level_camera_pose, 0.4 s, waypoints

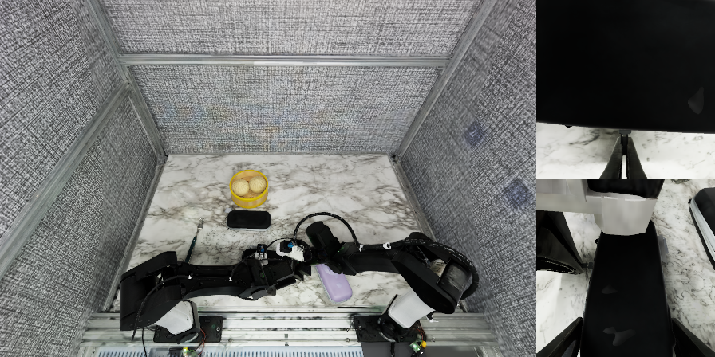R 57 837 317, -79 60 6, 7 0 100, 79. L -21 854 254, 2 94 33, 100 0 -5, 3. Camera 877, 0 77 64, 100 0 0
R514709329421560506507500600079 L495713313502594533600500495003

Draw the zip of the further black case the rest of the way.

R515710329421561505507500600061 L484713315513594531591501459000
